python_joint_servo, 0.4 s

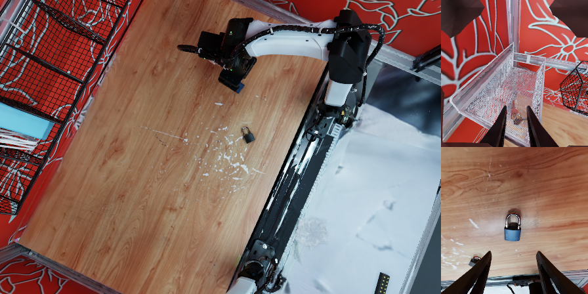R joints 10 108 83 -69 0 17, 322 -249 74, -9 -2 -100, -14 -99 3, 69. L joints 21 117 150 -55 0 1, 500 492 447, 87 33 -36, 35 -94 0, 32. Camera 251 39 872, 3 -7 -100, -90 -43 0
right.servo_j([0.173, 1.891, 1.451, -1.213, 0.006, 0.302])
right.gripper.move(0.069)
left.servo_j([0.369, 2.047, 2.626, -0.954, 0.004, 0.013])
left.gripper.move(0.032)

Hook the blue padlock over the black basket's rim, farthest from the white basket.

right.servo_j([0.270, 1.626, 1.169, -0.835, 0.185, 0.362])
right.gripper.move(0.070)
left.servo_j([0.359, 2.053, 2.633, -0.974, -0.016, -0.002])
